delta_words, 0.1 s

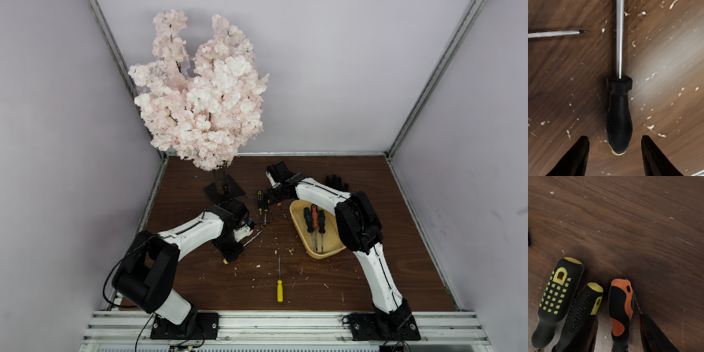R 52 841 596, -21 87 45, 91 0 41, 38. L -122 836 338, 1 100 0, 69 -1 -72, 49. Camera 881, 0 77 64, 100 0 0

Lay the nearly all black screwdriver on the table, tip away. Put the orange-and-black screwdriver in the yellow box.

R right 4 down 15 near 3 tipnear 1 close 1 L left 1 down 15 near 2 tipnear 1 tipleft 1 open 1
